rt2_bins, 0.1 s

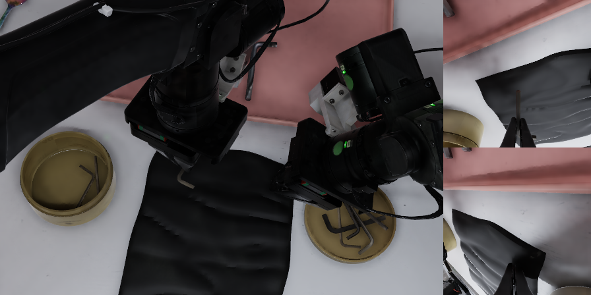R 291 -85 18, 10 58 -81, -16 -79 -59, 0. L 307 18 50, -11 1 -99, -48 -88 4, 3. Camera 3 1 701, 44 -3 -90, -1 -100 3

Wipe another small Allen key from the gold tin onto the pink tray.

0 128 128 128 128 128 127 255 128 125 126 128 129 132 255
